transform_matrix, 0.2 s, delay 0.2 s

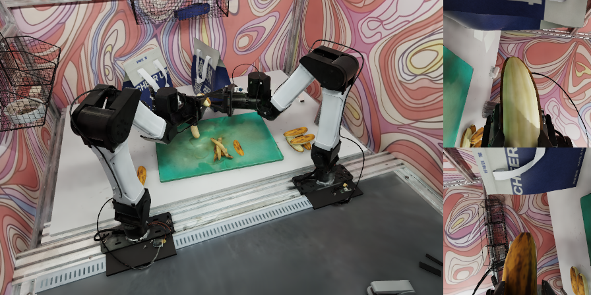R 341 -17 175, 50 86 -6, -15 2 -99, 30. L 325 5 181, 58 -81 -11, 14 -4 99, 25. Camera -475 210 709, 70 -23 -67, -32 -95 -1
right matrix: 0.850 -0.152 0.504 0.341 -0.507 0.024 0.862 -0.017 -0.143 -0.988 -0.057 0.175; gripper: 0.030
left matrix: 0.802 0.138 0.581 0.325 0.591 -0.040 -0.806 0.005 -0.088 0.990 -0.113 0.181; gripper: 0.025

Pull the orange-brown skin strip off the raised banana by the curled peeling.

right matrix: 0.850 -0.151 0.504 0.342 -0.507 0.025 0.862 -0.018 -0.143 -0.988 -0.055 0.180; gripper: 0.021
left matrix: 0.799 0.140 0.585 0.325 0.595 -0.041 -0.803 0.006 -0.088 0.989 -0.116 0.181; gripper: 0.023
